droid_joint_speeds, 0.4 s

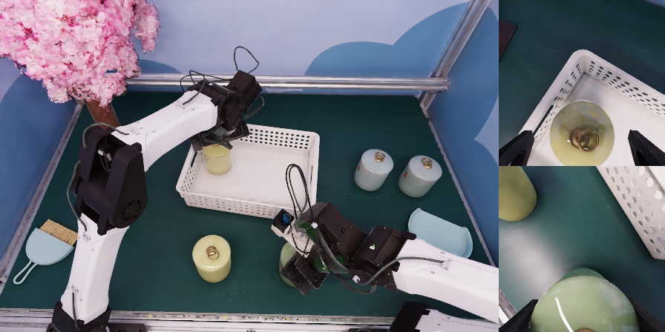R joints 51 60 32 -30 0 -1, 160 -106 70, 30 38 -87, 78 -62 0, 80. L joints -34 127 114 -58 -29 -53, 460 93 127, 50 25 -83, 41 -91 -2, 93. Camera -104 -6 751, 60 1 -80, 2 -100 0

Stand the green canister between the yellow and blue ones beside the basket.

[0.00, 0.00, 0.00, 0.01, 0.00, 0.00, 0.00, -0.02, 0.01, -0.13, 0.14, -0.02, -0.05, 0.00]
